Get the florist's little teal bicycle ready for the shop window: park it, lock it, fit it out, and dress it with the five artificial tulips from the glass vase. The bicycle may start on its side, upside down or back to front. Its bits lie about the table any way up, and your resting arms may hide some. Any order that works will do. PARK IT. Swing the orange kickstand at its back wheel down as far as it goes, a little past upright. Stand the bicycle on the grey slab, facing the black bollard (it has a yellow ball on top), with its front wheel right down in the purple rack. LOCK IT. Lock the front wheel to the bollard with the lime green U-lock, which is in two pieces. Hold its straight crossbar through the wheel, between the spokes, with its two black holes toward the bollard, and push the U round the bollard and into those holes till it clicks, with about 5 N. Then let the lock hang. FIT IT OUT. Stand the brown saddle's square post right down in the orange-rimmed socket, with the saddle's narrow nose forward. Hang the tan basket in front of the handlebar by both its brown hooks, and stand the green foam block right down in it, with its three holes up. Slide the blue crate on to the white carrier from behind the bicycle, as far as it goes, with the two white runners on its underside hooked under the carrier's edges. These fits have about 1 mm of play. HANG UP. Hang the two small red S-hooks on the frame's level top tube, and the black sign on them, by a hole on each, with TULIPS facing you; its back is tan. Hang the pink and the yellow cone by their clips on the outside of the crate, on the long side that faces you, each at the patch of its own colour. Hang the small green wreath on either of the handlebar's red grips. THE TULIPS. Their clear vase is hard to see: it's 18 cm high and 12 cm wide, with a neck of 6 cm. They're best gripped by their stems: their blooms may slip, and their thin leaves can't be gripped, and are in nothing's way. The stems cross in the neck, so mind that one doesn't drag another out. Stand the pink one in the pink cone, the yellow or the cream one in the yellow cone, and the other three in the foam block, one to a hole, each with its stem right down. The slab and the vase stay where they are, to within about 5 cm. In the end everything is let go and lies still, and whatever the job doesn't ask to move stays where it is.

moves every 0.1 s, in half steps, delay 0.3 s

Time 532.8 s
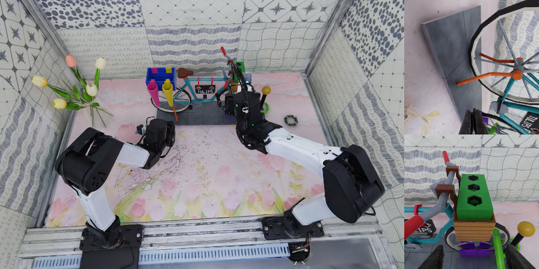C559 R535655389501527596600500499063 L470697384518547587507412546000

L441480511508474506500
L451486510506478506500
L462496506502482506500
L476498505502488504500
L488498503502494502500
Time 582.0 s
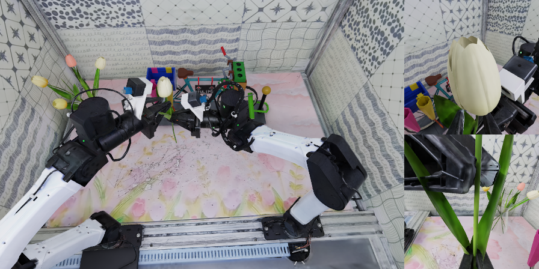C559 R476638349400500505505493600002 L478620346567515573574502432018

L487514477494504504500
L487510479496502504500
L487510477
L487508479
L491510484
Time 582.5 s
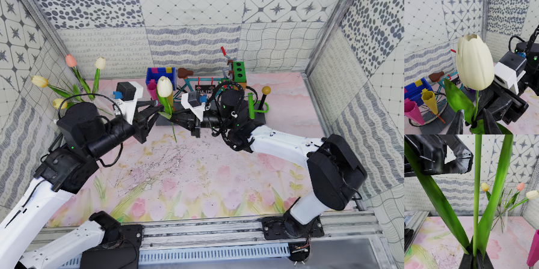C559 R476638349400500506506493600003 L474619343567515573574502433018

L495510490
L498512492496504502500
L498510492
L498510492
L500508492
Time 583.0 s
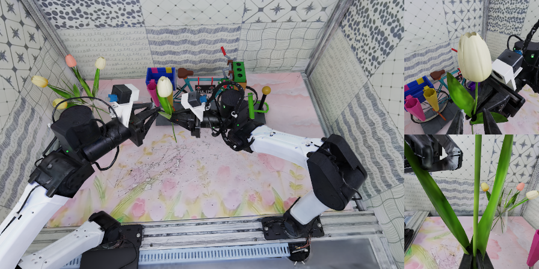C559 R476638349400500506506493600003 L472618341566515573574502433018

L500508492
L500504494
L498502498
hold
L500500500
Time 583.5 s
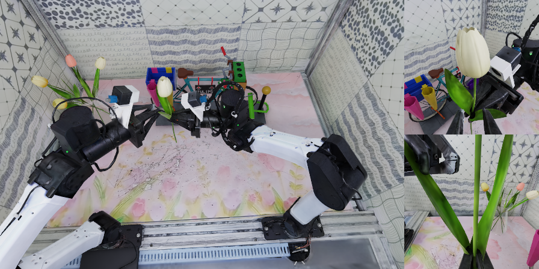C559 R476638349400500506506493600003 L472619340567516572573501432018

hold
hold
R517482517496508500499 L480514509494492500500
R532462534492518500499 L457528520488484499500
R546442546490526499499 L439540527480478499500
R553432553488532499499 L437546527476476499500
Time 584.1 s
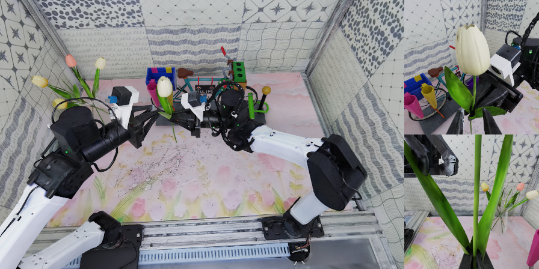C559 R476638349400500506506494600003 L472620340567517572573501432018

R553440555484534499499 L441548523474478497500
R551454555480534497499 L443550523472478495500
R551466559478534495499 L441552523472478495500
R551466559476534495499 L441552525472478495500
R553464559478536495499 L443554525472478495500
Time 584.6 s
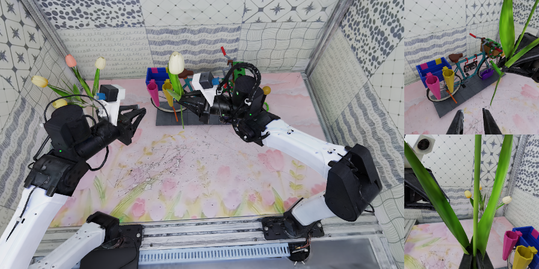C559 R485624357402499521521495598003 L459626345554525580583496445018

R555460557478536497499 L465544518478486495500
R557460557480536497499 L488530507484494495500
R557464555480536497499 L502514500492500496500
R559466557480536497499 L502504500496500496500
R559468555480538497499
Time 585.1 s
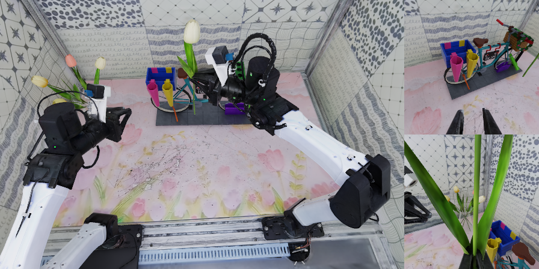C559 R495612367409502541541502591003 L448634350542535584591488459018

R555472553480534497499
R555478557480536497499
R555484563478536497499
R537508554480528497499
R537516560478530497499
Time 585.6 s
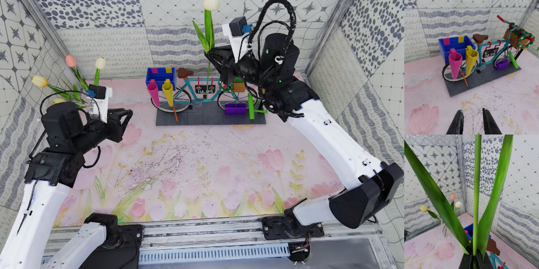C559 R506599376420504559559506580003 L448635350543537583590486459018

R541516566476532495499
R552502579478538497499
R560496583482542499499
R552508573482538499499
R550520579482538499499
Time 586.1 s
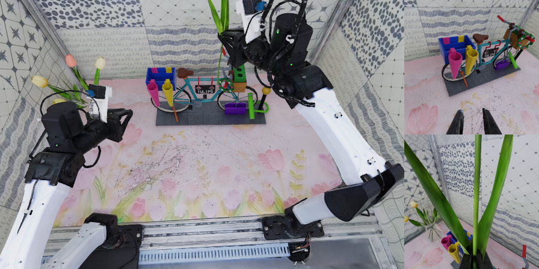C559 R515592384432509573573510567003 L448635350543537582590485460018

R550524587480540499499
R546528580482538499499
R544536586484538499498
R544544588484540501499
R542544588488538501499
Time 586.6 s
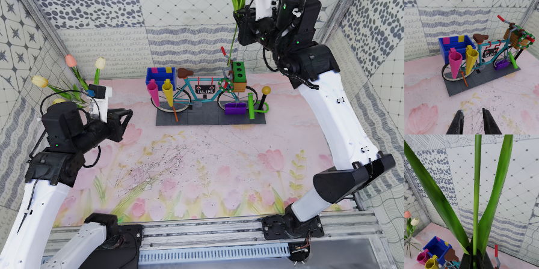C559 R525586396450512586587512549003 L448635350543537582590485460018

R537554594488538503499
R531560590490534503498
R528556586492532504499
R522550573494528504499
R519540563498524504498
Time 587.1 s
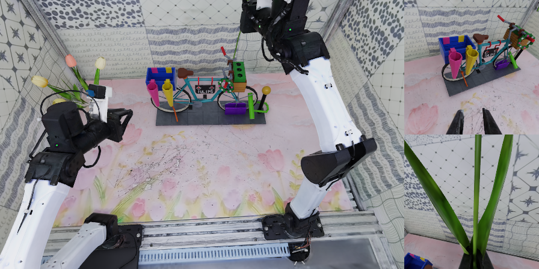C559 R532589409469516594595514529003 L448635350543537582590485460018

R513532553500518506498
R512528549502516506498
R508522544504514506498
R506522542504512504498
R504522540504510504498
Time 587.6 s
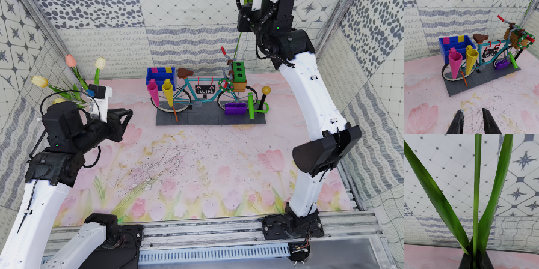C559 R535597419482520596598515516003 L448635350543537582590485460018

R504522538504510504498
R504524538502510506498
R502524536502508504498
R500522534502506504498
R501518528502506504498
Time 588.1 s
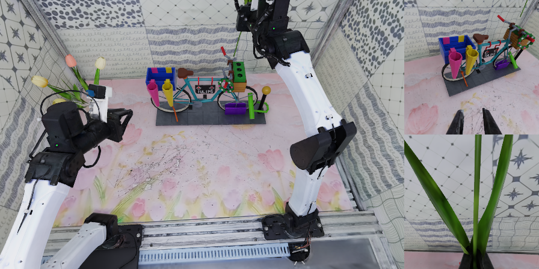C559 R535598422486519597598515511003 L448635350543537582590485460018

R501516526502506504498
R503514524502506504498
R501514524
R501516520
R501512514
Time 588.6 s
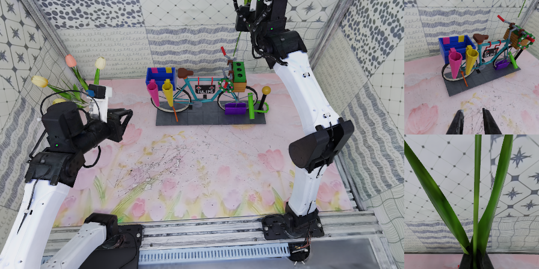C559 R536599424488519597598516509003 L448635350543537582590485460018

R502502504
hold
hold
hold
hold
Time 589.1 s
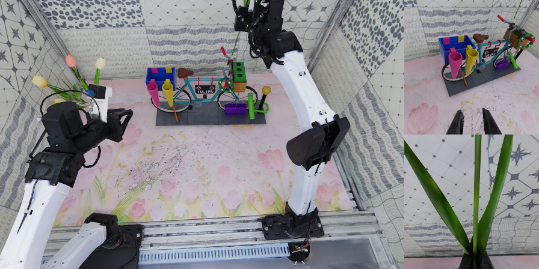C559 R536602427489519598598517507003 L448635350543537582590485460018

hold
R496504494503498486498
R494506492505496474498
R493510488506496464498
R495502478508496458498
R499484474512496471498
R498472470513496481498
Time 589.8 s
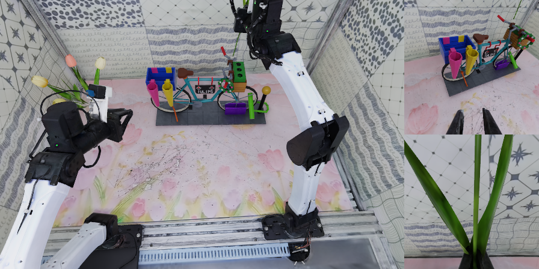C559 R536605428490519598599512507003 L448635350543537582590485460018

R495470472512496491498
R493480476510496495498
R491484478506496496498
R491482480506496498498
R491476480506498498498
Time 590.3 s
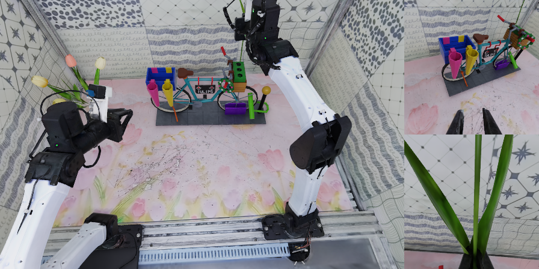C559 R536608427492519598600497508003 L448635350543537582590485460018

R493478480
R493478480
R493478480
R495480482
R497484488
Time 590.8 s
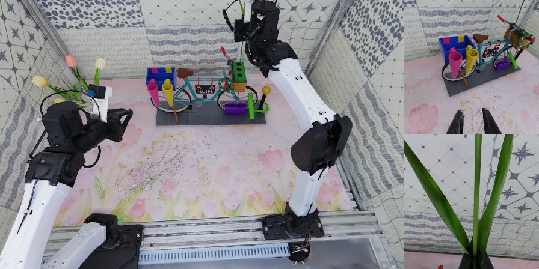C559 R536609427493518598600496508003 L448635350543537582590485460018

R498494496
R500506502
R498512504
R498512504
R498508504
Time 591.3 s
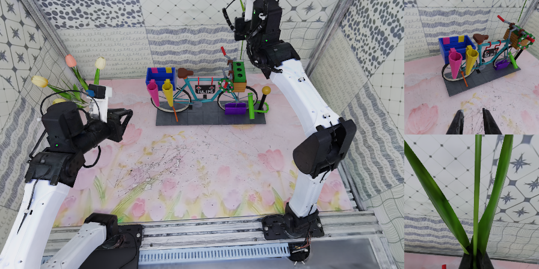C559 R536605424492515599599496509003 L448635350543537582590485460018

R500506504
R498508504
R498506504
R500506504
R498506502
R500506504496498502498
R500506506
R500506506494498502498
R502502508494498504498
R501504510492498506498
R501506510492500506498
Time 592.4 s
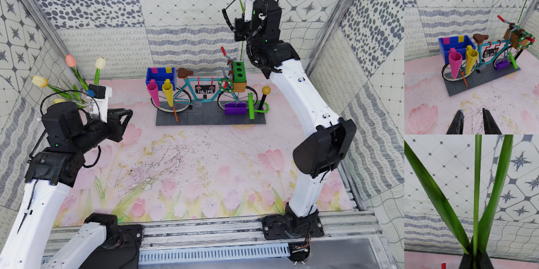C559 R536605424492516598599495509003 L448635350543537582590485460018

R501510510490498505498
R501512510490498505498
R504512508492498504498
R504512506494500504498
R504512506494500502498
